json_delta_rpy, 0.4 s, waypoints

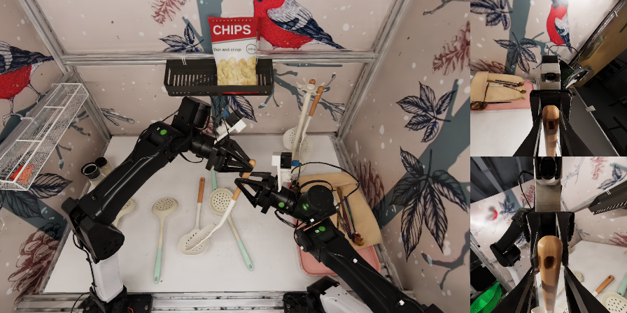R 232 -74 366, 41 89 21, 83 -26 -50, 42. L 249 -87 398, -39 -90 -20, -84 26 48, 21. Camera -113 -56 874, 64 0 -77, -1 -100 0

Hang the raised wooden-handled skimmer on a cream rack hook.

{"right": {"position": {"x": -1.6, "y": -0.1, "z": 1.4}, "rotation": {"roll": 0.1, "pitch": -0.2, "yaw": 0.3}, "grip": 0.39}, "left": {"position": {"x": 0.0, "y": 0.0, "z": 0.1}, "grip": 0.00}}
